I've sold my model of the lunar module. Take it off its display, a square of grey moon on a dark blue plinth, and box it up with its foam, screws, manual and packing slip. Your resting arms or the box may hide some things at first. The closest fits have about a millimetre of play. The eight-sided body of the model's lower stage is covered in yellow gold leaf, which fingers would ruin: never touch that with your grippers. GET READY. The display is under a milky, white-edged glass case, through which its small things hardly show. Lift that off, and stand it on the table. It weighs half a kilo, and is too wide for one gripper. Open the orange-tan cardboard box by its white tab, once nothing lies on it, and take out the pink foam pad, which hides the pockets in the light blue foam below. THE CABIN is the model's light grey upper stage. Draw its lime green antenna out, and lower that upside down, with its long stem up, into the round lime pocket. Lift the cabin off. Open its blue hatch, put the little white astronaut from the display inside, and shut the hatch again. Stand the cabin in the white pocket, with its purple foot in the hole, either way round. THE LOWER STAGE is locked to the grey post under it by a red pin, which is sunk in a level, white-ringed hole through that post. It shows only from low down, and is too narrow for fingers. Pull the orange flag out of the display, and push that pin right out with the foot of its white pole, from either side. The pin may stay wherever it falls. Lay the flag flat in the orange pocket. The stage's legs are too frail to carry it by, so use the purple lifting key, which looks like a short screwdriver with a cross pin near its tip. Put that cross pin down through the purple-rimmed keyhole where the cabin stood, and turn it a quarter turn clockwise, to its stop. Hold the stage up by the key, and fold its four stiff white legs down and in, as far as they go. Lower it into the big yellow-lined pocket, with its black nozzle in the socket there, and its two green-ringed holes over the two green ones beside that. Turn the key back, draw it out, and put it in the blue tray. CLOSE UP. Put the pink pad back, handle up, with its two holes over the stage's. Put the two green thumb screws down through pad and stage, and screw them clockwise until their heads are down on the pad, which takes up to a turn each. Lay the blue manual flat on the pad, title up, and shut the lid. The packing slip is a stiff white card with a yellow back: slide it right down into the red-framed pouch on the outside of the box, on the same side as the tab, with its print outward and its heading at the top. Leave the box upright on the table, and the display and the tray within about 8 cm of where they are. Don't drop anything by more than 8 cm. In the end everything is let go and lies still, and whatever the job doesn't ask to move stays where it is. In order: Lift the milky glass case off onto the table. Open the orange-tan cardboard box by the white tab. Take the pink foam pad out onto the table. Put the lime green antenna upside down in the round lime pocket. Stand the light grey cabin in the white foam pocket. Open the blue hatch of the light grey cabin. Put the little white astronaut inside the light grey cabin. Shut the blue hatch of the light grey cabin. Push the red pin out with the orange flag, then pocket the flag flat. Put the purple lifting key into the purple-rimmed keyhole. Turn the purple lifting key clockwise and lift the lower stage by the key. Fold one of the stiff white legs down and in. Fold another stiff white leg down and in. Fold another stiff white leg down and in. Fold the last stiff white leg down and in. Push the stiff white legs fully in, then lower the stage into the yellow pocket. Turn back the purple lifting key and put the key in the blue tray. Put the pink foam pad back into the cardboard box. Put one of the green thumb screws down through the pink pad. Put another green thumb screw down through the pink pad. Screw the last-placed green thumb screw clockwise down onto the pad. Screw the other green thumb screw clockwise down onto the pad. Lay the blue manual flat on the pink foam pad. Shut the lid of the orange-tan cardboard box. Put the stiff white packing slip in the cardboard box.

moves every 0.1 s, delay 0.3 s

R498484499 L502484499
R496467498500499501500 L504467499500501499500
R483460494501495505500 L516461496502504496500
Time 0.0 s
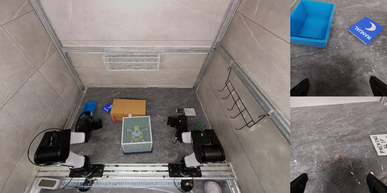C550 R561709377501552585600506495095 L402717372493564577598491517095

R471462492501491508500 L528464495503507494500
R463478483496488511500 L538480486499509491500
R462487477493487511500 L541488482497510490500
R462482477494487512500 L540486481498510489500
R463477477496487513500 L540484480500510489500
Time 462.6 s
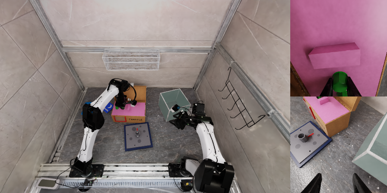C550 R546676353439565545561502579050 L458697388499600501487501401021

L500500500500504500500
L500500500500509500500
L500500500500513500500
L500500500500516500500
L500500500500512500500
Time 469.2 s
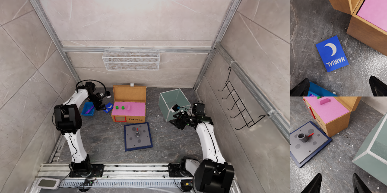C550 R546676353439565545561502579050 L417703400527593523554505416094

L508520519500481499500
L505515515501487500500
L500512510501491501500
L495508508502494501500
L495506506502496502500
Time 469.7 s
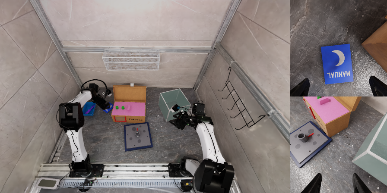C550 R546676353439565545561502579050 L420710407526593528574499433094

L496506505502497501500
L496507504
L497506503
L497504503
L498502502
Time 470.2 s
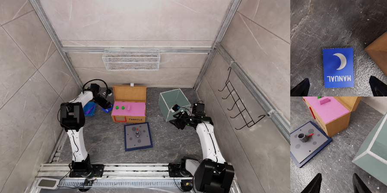C550 R546676353439565545561502579050 L420711409524592529578499437094

hold
hold
hold
hold
L501509498
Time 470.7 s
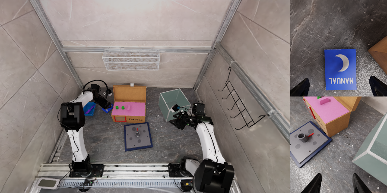C550 R546676353439565545561502579050 L419712410523592531579501438094

L501517498498500500500
L501522498
L500521499
L500515500
L499510502
L500507504
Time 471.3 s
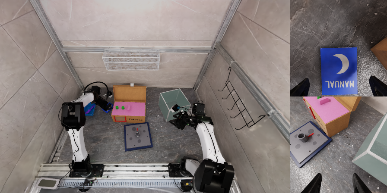C550 R546676353439565545561502579050 L419718408523593528579499438094

L500507504
L500507503
L499508502
L499507501
L500504502
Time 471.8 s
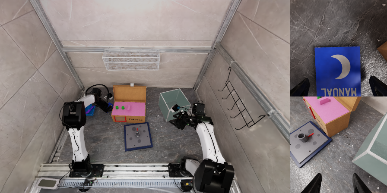C550 R546676353439565545561502579050 L419723408523593529579499438094

L500502502
hold
hold
hold
L500501499499500500495
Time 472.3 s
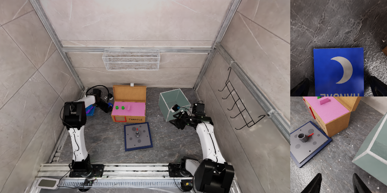C550 R546676353439565545561502579050 L419725409523593530579500438094

L500501500499500500495
L500501499499500500493
L500501499499500500493
L500501499499500500493
L500501499499500500493
L500501499499500500493
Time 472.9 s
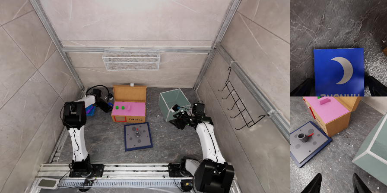C550 R546676353439565545561502579050 L419725409523593530579500438086

L500501499499500500493
L500501498499500500493
L500501498499500500493
L500501498499500500493
L500501498499500500495
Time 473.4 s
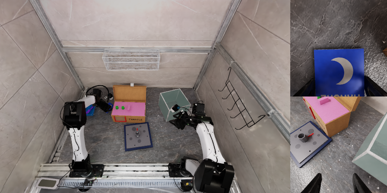C550 R546676353439565545561502579050 L419725409523592530579500438073

L500501498499500500495
L500501498499500500506
hold
hold
hold
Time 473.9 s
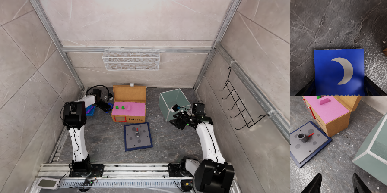C550 R546676353439565545561502579050 L419725409523593530579500438071

L500492500
L500485500
L499476501
L499469504502499500500
L497455516508495500500
L495442529513492500500
L492427538519488500500
L494434534518491500500
L493428533519489500500
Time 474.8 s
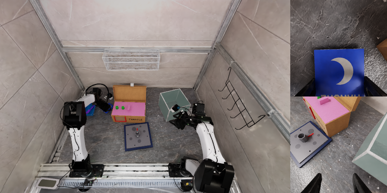C550 R546676353439565545561502579050 L419722407522594525580497440071

L492418534521487499500
L493426529519489499500
L492415530522488499500
L495429522519491499500
L493418523521489498500
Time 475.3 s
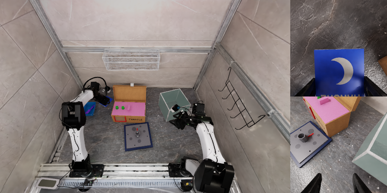C550 R546676353439565545561502579050 L416708417518591538587504451071

L495430518518491499500
L493415521521488498500
L495426516519491499500
L494412514521488497500
L496424509519491498500
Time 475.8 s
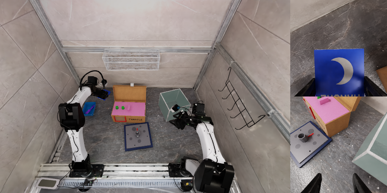C550 R546676353439565545561502579050 L414694423513586549592508463071

L496410509521488497500
L498423507519491497500
L501410502520488495500
L502425499517491496500
L503412494519487495500
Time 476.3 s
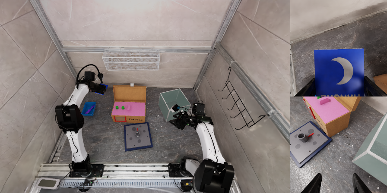C550 R546676353439565545561502579050 L412679427508580559597509475071

L503424495517490496500
L513423482514486494500
L524424469511483492500
L521435472509486493500
L524447473507490494500
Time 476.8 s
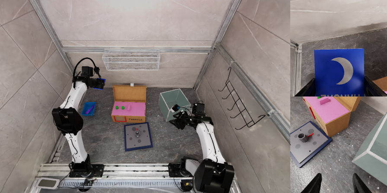C550 R546676353439565545561502579050 L412665426503575566599506489071

L522463475504491495500
L525476472501491495500
L522475477503493496500
L525476479503495497500
L525479479503496497500
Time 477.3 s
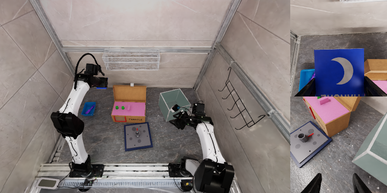C550 R546676353439565545561502579050 L423656417499578563600500501071

L529485478501497498500
L525483483503498498500
L525487484502498498500
L525491486502497498500
L530496486501498498500
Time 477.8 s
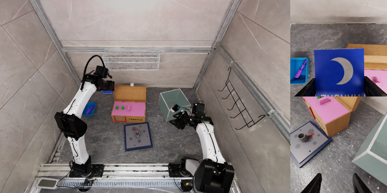C550 R546676353439565545561502579050 L436660409500584555600498503071

L526496490501499499500
L526501491500499499500
L526507493500499499500
L532508493500499499500
L528503495
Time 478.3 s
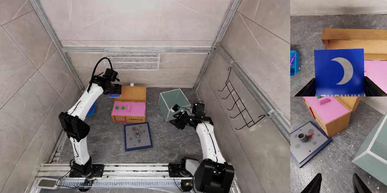C550 R546676353439565545561502579050 L448663402501587550600498502071

L528505496501499499500
L528506496501499499500
L532508496501499499500
L528501497503500499500
L529499498504500498500
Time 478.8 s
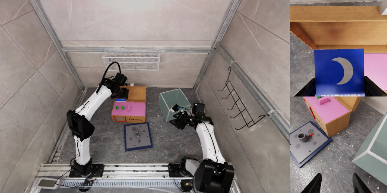C550 R546676353439565545561502579050 L460671398501590543600499500071

L529499498505499498500
L532502498504499498500
L537506496504500498500
L537506496504500498500
L533504497504499498500
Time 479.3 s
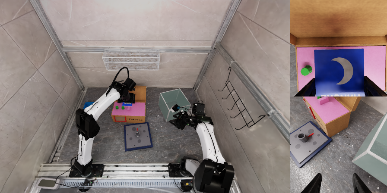C550 R546676353439565545561502579050 L471680393500593537600501498071

L530501499505499497500
L523501502505498497500
L517502503506498497500
L511504507507498496500
L508506508507499496500
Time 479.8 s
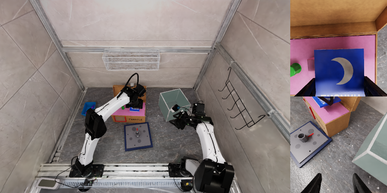C550 R546676353439565545561502579050 L484689388499595532600502495071

L505503508507499497500
L506495510508499496500
L507492510508499495500
L505494508507499496500
L504495506506499497500
